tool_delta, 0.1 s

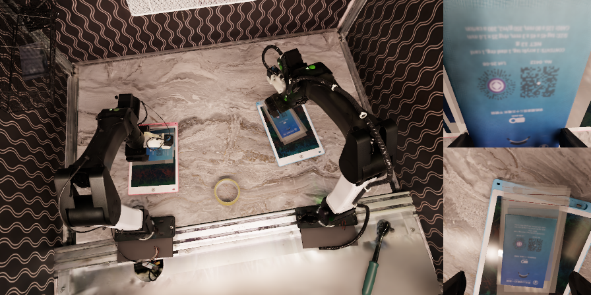R 195 813 414, -9 98 16, 87 -1 49, 91. L -285 856 268, -3 100 -5, 6 -4 -100, 75. Camera 918, -1 95 31, 100 2 0

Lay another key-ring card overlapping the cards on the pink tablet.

R470508521501480500501 L498494501504501500487
